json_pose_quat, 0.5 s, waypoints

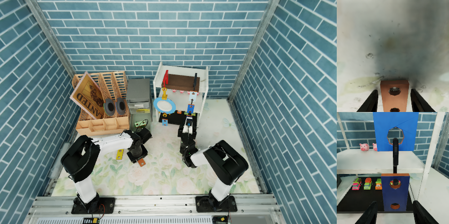R 394 -188 160, 98 -18 -5, -18 -98 0, 51. L 239 103 13, 0 0 -100, 57 -82 0, 47. Camera -128 -60 894, 64 -1 -77, -1 -100 1
{"right": {"position": [0.394, -0.188, 0.160], "rotation": [0.065, 0.720, -0.065, 0.687], "gripper": 0.051}, "left": {"position": [0.239, 0.103, 0.013], "rotation": [0.000, 0.955, 0.298, -0.001], "gripper": 0.047}}

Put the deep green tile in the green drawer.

{"right": {"rotation": [0.065, 0.721, -0.065, 0.687]}, "left": {"rotation": [0.000, 0.954, 0.300, 0.000], "gripper": 0.025}}
